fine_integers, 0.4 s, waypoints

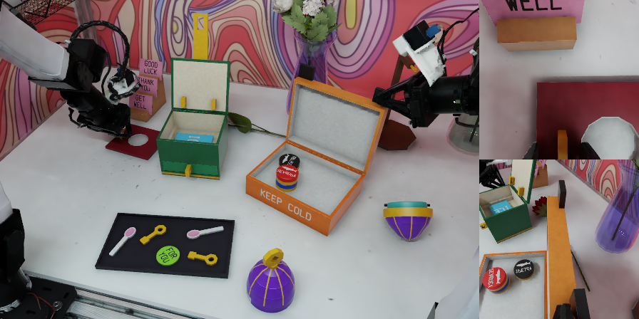R 402 -214 205, 40 82 -41, 90 -45 0, 0. L 417 327 25, 50 -7 -87, -12 -99 1, 26. Camera -243 -130 566, 74 20 -64, 26 -97 0
40169,-21444,20544,-19127,-11827,-12282,0,41703,32690,2486,29935,-1815,8043,2643

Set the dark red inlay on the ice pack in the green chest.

40168,-21440,20558,-19111,-11828,-12287,0,41690,32703,2397,29933,-1900,7904,0
